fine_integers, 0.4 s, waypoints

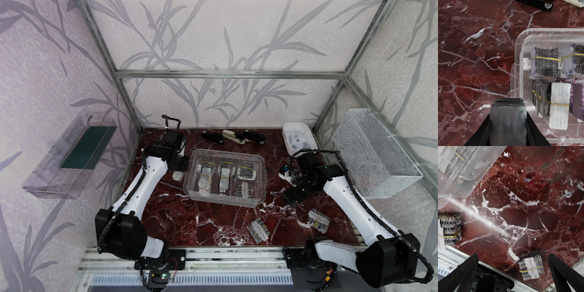R 218 -253 136, 16 9 -98, 58 -81 2, 92. L 337 236 186, 43 -6 -90, -13 -99 0, 37. Camera -120 76 883, 63 -1 -77, -1 -100 1
21759,-25269,13555,-29441,-9545,-2818,9248,33722,23598,18636,30290,-2045,6921,3686

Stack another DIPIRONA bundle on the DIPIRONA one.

14945,-37642,6796,-27398,-14428,-1147,9258,33721,23598,18636,30283,-2043,6936,2344
